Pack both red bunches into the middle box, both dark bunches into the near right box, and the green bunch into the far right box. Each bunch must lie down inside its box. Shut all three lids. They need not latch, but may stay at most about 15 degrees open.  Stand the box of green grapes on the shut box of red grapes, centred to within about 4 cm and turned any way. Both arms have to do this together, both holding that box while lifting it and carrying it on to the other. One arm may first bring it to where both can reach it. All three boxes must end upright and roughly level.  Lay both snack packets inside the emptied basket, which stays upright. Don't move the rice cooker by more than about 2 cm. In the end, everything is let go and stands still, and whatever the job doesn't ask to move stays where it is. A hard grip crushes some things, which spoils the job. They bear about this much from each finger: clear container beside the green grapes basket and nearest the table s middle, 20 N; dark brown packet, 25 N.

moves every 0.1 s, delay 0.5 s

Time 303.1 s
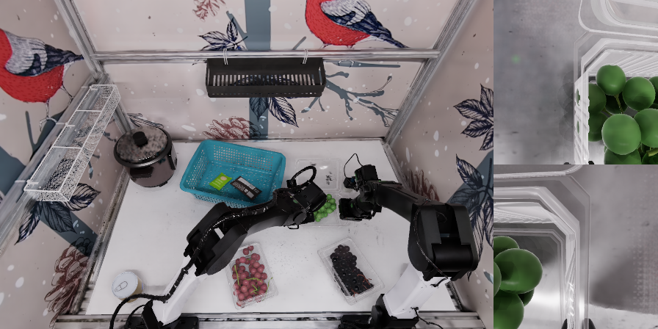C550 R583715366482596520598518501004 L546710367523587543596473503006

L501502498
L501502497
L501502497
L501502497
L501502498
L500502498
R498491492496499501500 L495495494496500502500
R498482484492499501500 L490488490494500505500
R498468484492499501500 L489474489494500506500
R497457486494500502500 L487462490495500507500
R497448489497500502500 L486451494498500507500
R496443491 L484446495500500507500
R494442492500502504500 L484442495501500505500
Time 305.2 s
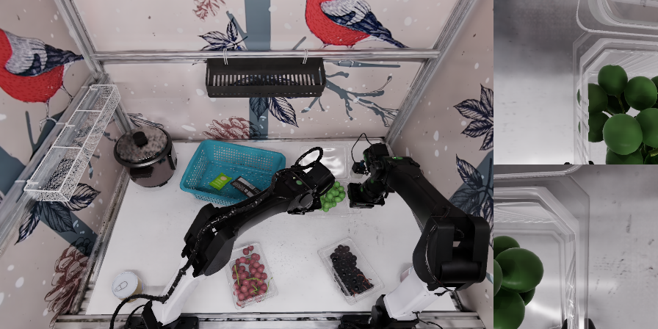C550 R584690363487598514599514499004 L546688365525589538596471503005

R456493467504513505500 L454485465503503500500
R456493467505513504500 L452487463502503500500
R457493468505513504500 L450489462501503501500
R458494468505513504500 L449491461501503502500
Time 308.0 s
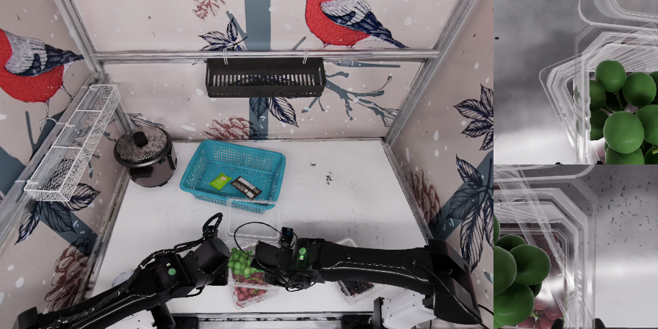C550 R518696310485596524598518489025 L482694314530588537595471491025

R519489492497502493500 L482486493499499506500
R519473490498502493500 L482473493500498505500
R516458490498503495500 L484461494501498504500
R513444490499502497500 L487452495502499503500
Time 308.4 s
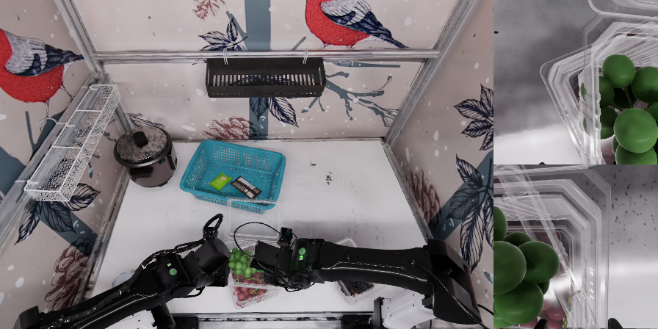C550 R518696310485596523598518489034 L482695313530589536595472491034

R514438490499501497500 L487449495502500503500
R512434493500498499500 L491453496504505504500
R510433495501495500500 L494460496505510505500
R497438505503488508500 L499476494509522507500
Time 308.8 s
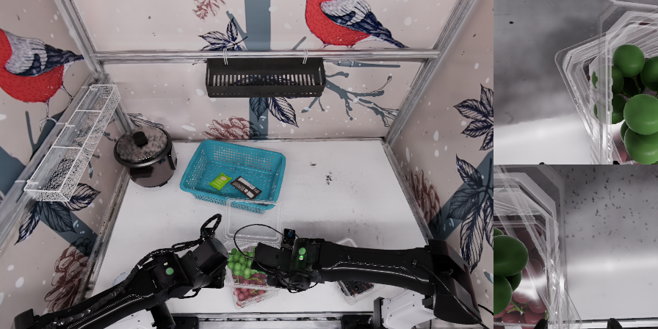C550 R521694308491597521599512489034 L479692311527590533596475492034

R485443512506481515500 L504487494512531509500
R486452532512473525500 L505496491514542513500
R490452549518468534500 L506499488515549515500
R499455561524464539500 L506502487516553517500
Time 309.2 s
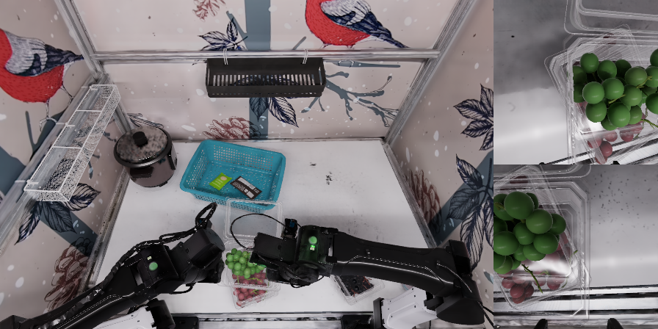C550 R520675306487597521598515491034 L480676310530589535595472489034

R500458562530460540500 L506504486516554517500
R499471563534459538500 L505506487516554518500
R499479563536459537500 L504506487516554518500
R501499558534464534494 L504505487516553517500
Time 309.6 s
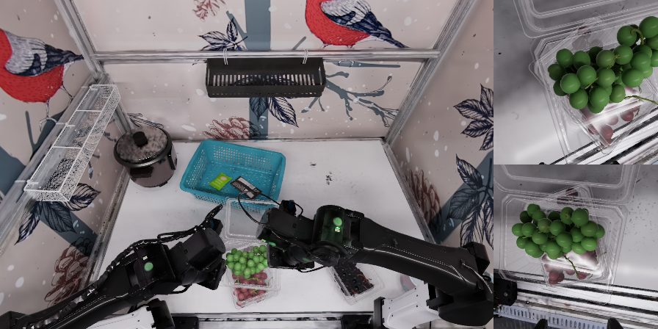C550 R517660312468592523595531507034 L482673307533588533589482458034

R502513554531468531494 L504505487515551517500
R500534539523476523488 L503505489513545515500
R499544528515484516488 L502504491512539513500
R499538512508491510488 L501501494508526509500
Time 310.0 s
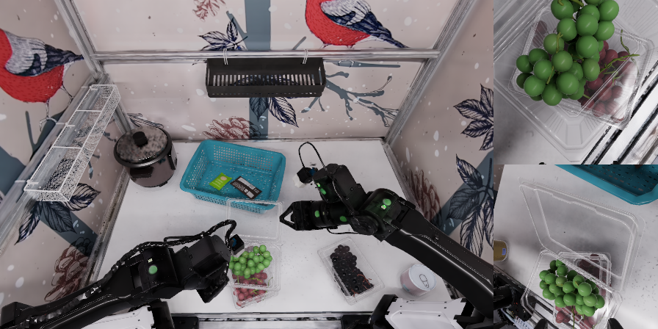C550 R525656335435571528575555536034 L484675302534590527557503418034

R501530506502496505489 L500499495506516505500
R500510504502498504491 L498497498504508503500
R499498504503498504493 L497496500503504501500
R499492502504498504495 L497496502502502501500
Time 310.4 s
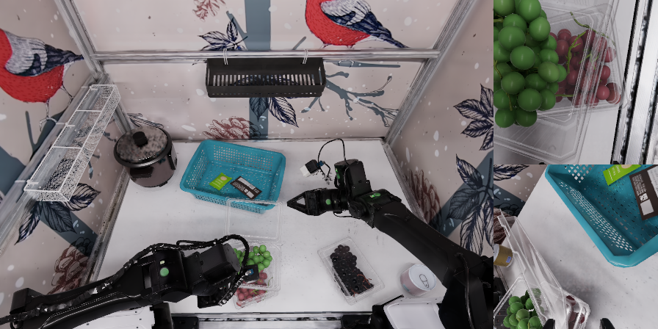C550 R531672353417551523554563556022 L486679298532592522511519403034

R499492501504498504500 L497496502
R499493501503498504500 L496496502
R499493500503498504500 L497495502
R500494500502498503500 L497495502
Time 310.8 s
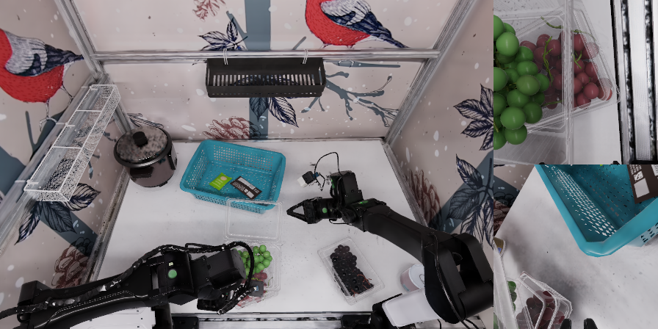C550 R531684354415549519550565556004 L487680296530593520493523403034

R500496500 L498495501
R500497499 L499495501
L500495501
L500497501
